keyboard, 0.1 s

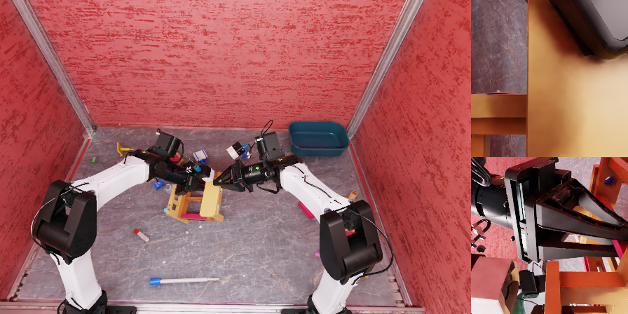R -34 668 443, -92 40 -3, 39 91 17, 8. L -74 739 477, 79 61 2, -14 22 -97, 12. Camera 872, 2 78 63, 100 -2 0

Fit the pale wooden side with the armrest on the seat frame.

R> f1 s2 i1 x8 L> a1 w1 x12
